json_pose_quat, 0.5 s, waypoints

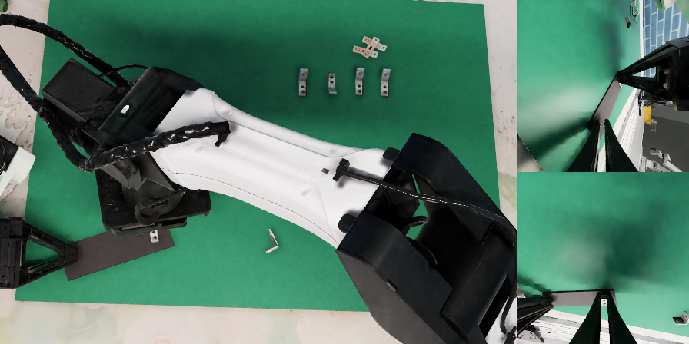R 235 40 23, -4 6 -100, 17 -98 -7, 7. L 197 132 19, 8 -85 -52, -19 -53 83, 6. Camera 1 -3 854, 32 -8 -94, -4 -100 7
{"right": {"position": [0.235, 0.040, 0.023], "rotation": [0.031, -0.996, -0.084, 0.020], "gripper": 0.007}, "left": {"position": [0.197, 0.132, 0.019], "rotation": [0.482, 0.870, -0.062, 0.082], "gripper": 0.006}}

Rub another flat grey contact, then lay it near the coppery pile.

{"right": {"position": [0.219, 0.093, 0.022], "rotation": [0.033, -0.995, -0.089, 0.015], "gripper": 0.000}, "left": {"position": [0.185, 0.142, -0.003], "rotation": [0.444, 0.894, -0.038, 0.055], "gripper": 0.007}}
